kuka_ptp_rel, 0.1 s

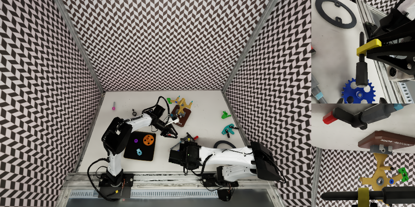R joints 77 79 50 -60 57 -96, 185 -129 142, 81 -21 -54, 19 98 -10, 10. L joints -37 109 72 -29 68 29, 225 -55 136, -44 -83 -34, -81 21 55, 33. Camera -120 56 881, 63 1 -78, 0 -100 -2

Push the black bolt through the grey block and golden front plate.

R: GRIP(0.0)
L: PTP_REL {A1 -0.62, A2 0.09, A3 -0.31, A4 1.59, A5 -0.31, A6 -0.97}
L: GRIP(32.7)
